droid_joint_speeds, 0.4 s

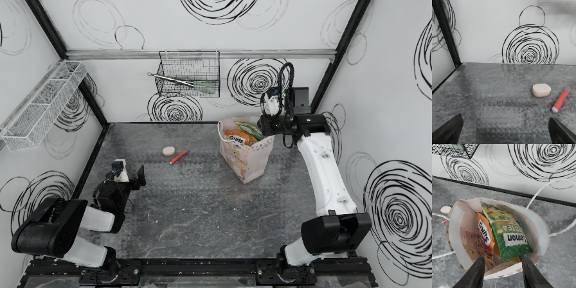R joints 3 87 99 -54 -13 -7, 410 -239 343, 70 27 -66, 30 -95 -7, 40. L joints -6 87 9 70 -7 0, 357 292 134, 99 2 -14, 2 -100 0, 93. Camera -128 -61 879, 64 0 -77, -1 -100 0

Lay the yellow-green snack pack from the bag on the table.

[0.06, 0.26, 0.40, -0.30, 0.02, -0.14, 0.57, 0.00, 0.00, 0.00, 0.00, 0.00, 0.00, 0.00]
